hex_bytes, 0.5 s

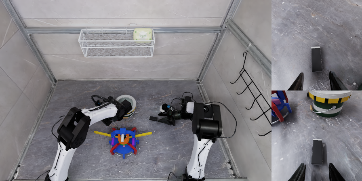R 159 853 506, -85 51 14, 16 0 99, 41. L -197 842 508, -58 72 39, 56 -1 83, 44. Camera 885, 0 76 65, 100 0 0

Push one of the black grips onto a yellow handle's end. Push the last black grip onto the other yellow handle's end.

8008008008008008008708077F57FC80080080081B
